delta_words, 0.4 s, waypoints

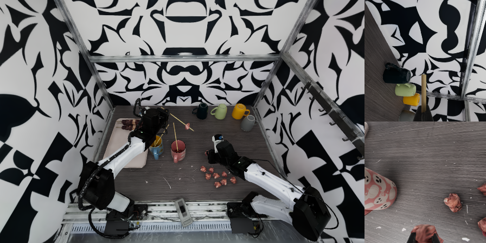R 160 784 398, -38 69 62, 93 30 22, 17. L -77 629 571, 32 26 91, 18 -96 21, 3. Camera 909, 1 78 62, 100 -1 0

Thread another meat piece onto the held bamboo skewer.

R left 24 up 79 away 1 tipaway 11 cw 7 tipleft 22 close 3 L up 1 tipaway 0 close 3
